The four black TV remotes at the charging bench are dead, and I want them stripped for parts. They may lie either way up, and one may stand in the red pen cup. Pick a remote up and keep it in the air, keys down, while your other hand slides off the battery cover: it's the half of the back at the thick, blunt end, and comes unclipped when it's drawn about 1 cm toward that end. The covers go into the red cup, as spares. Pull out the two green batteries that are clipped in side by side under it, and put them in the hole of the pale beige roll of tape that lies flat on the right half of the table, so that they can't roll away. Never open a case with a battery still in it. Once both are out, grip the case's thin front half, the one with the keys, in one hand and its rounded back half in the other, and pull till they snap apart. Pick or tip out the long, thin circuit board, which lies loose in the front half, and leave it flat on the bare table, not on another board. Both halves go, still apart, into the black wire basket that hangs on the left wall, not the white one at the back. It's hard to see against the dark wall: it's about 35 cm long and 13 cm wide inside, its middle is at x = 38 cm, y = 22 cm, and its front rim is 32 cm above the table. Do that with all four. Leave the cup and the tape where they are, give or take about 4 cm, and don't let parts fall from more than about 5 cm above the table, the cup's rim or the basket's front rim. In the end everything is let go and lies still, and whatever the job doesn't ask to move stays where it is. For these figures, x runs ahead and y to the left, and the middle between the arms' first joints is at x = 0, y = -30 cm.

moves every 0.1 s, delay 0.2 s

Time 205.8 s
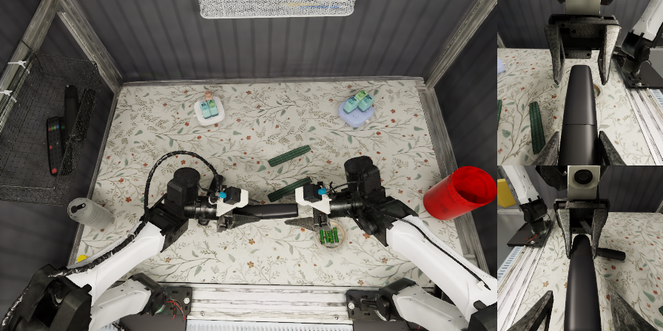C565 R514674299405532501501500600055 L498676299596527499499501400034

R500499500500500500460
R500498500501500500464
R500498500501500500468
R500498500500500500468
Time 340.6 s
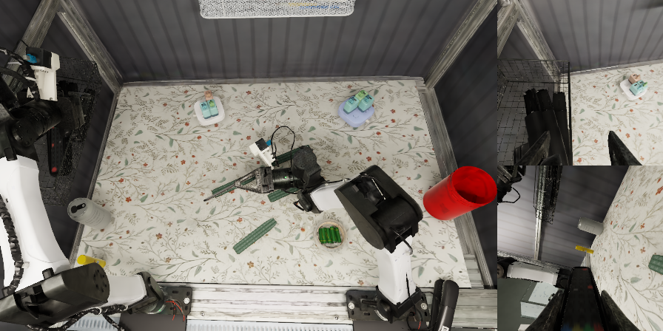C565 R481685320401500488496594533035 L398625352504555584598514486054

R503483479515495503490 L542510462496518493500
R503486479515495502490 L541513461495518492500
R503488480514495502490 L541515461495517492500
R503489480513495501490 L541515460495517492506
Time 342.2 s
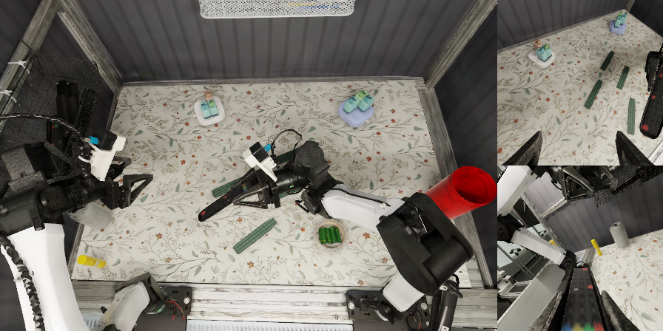C565 R482662303405499469472548583035 L435644313556559558577489437068

R500494490506497499490 L543517462495519488506
R501496492504497499490 L541515464494518488500
R501497493502498499490 L541515465494519487500
R501498493501498498490 L542515467493520486500
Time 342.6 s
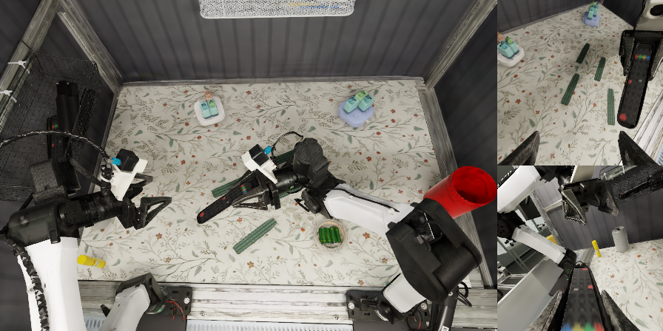C565 R482659301406500467469538587035 L445651304567558546565482426073

R500499494 L535512472494516487500
R500499494 L530508478495515488500
R500500495498499498490 L527505483496515488500
R500501496497499498490 L525503486495514488500
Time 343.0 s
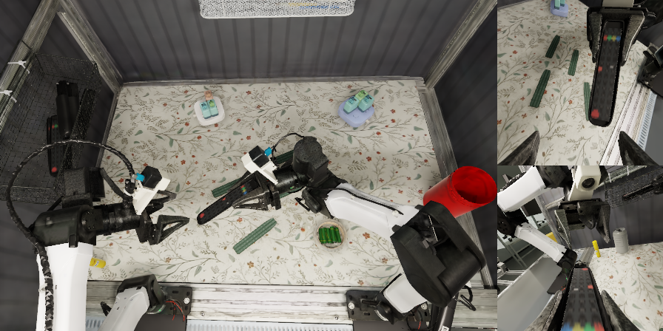C565 R482658300406501466468535588035 L455657296578555529550474418073

R500501496497499498490 L522502487495513489500
R500501496497499498490 L517499491496510490500
R500501496497499498490 L513498491497508491500
R500501497497499498490 L515498492497505492500
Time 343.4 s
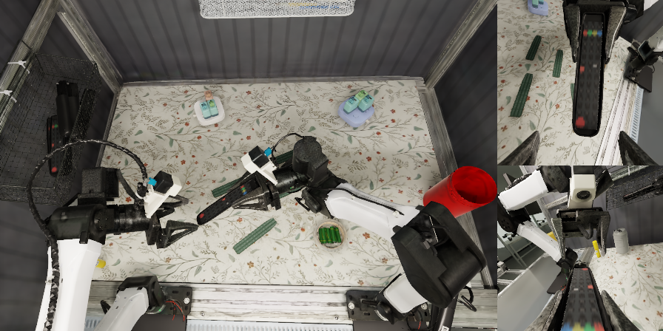C565 R482658300406502465468534588035 L461660293583552519539470413073

L519501493497504493500
L517499492497503493500
L515499494497501494500
L512499497496500495500
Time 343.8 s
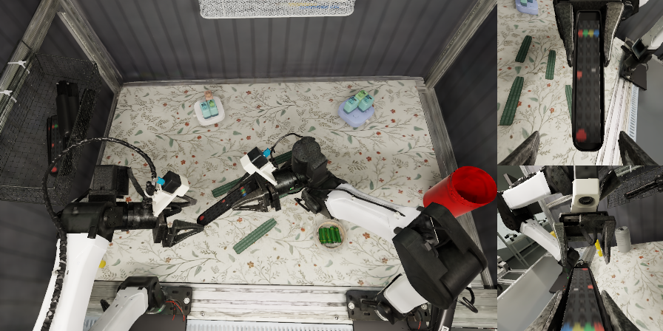C565 R482658299407502464468536587035 L465662293585550514533468411073

L513501496496500495500
L510501496496500496500
L508502496496499497500
L508502496496500498500
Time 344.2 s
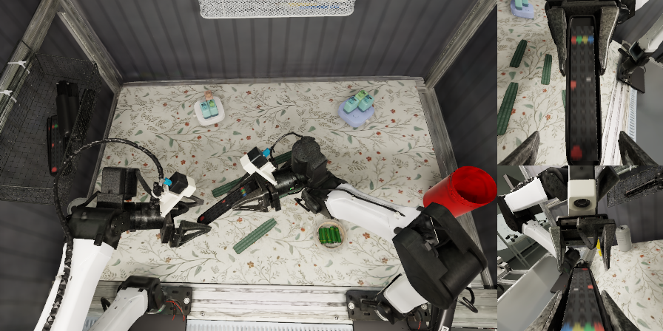C565 R482658299407502464468537587035 L468662293587548513531468411073

L506503496496500498500
L506504496496500499500
L506505496496499499500
L505504495497500499500
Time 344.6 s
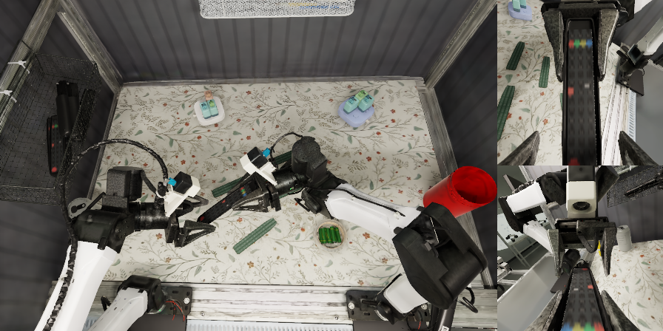C565 R482658299407502464468537587035 L470663294588546513531467411073

L502502495497500499500
L500501496
L500501495497500499500
L500501495497500499500
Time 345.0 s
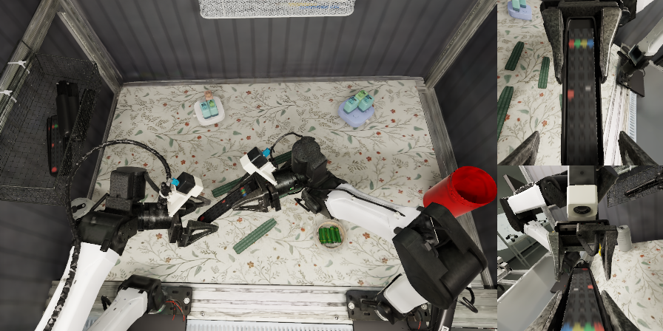C565 R482658299407502464468537587035 L472664294588546513531466411073

L500501495497500500500
L500501494497500500500
L500501495
L500502495
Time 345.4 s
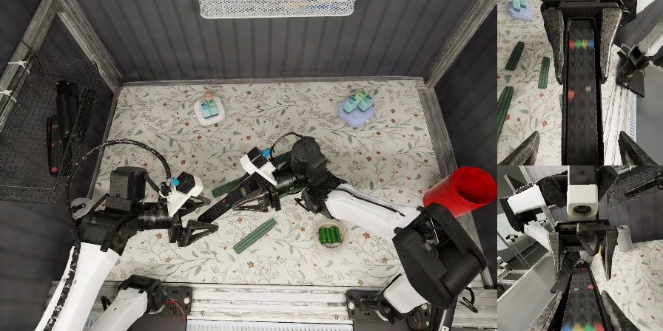C565 R482658299407502464468537587035 L472664294588546513531466411073

L500502496
L500502497
hold
hold
